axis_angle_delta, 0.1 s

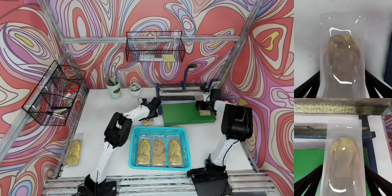R 431 -432 68, 61 -7 -79, -11 -99 0, 92. L 436 -12 19, 48 8 -87, 14 -99 -1, 92. Camera -142 52 880, 65 -8 -75, -13 -99 -1

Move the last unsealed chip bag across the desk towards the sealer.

right position: -0.7 0.5 3.7; rotation: 0.32 0.95 0.00 0.3; gripper: 9.2
left position: -0.6 0.4 3.7; gripper: 9.2
